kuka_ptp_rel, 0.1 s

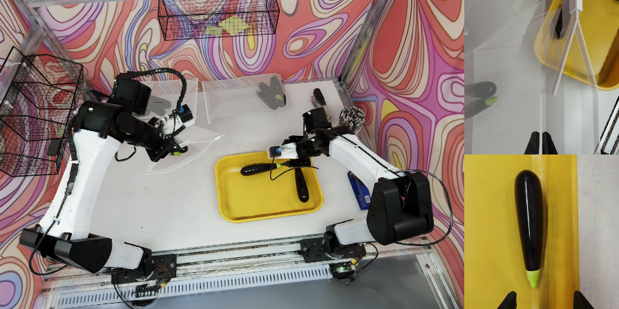R joints 8 81 54 -41 -26 -83, 297 -186 107, 27 49 -83, 95 2 32, 46. L joints -21 85 102 -85 20 41, 263 146 287, 20 -44 -87, -90 -43 1, 1. Camera -114 14 865, 50 -3 -86, -10 -99 -3

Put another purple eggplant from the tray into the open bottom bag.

R: PTP_REL {A1 -0.60, A2 0.02, A3 -0.32, A4 0.32, A5 -0.16, A6 -1.24}
R: GRIP(47.0)
L: GRIP(0.0)
